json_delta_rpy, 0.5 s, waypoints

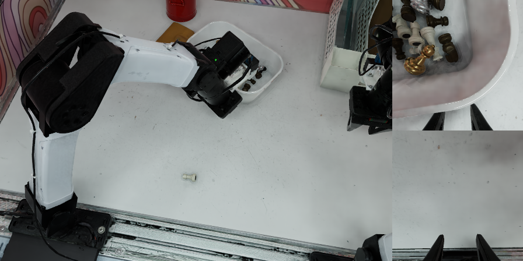R 271 -271 127, -1 -1 -100, -1 -100 1, 39. L 344 7 33, 33 -28 -90, -66 -75 0, 33. Camera -121 3 717, 48 8 -87, 17 -98 1

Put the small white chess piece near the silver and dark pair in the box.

{"right": {"position": {"x": 0.1, "y": 0.0, "z": 0.0}, "grip": 0.44}, "left": {"position": {"x": 4.4, "y": -3.3, "z": -11.2}, "rotation": {"roll": 0.1, "pitch": 0.1, "yaw": 0.1}, "grip": 0.37}}
